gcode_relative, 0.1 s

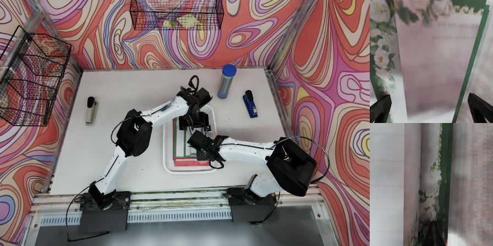R 195 -128 32, 35 0 -94, 1 -100 1, 0. L 321 -86 45, 2 -20 -98, -1 -98 20, 91. Camera -128 -10 900, 49 -3 -87, -3 -100 1

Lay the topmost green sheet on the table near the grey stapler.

T2 G91 G1 X0.0 Y0.0 Z0.0 A-0.1 B0.0 C0.0 S86.9
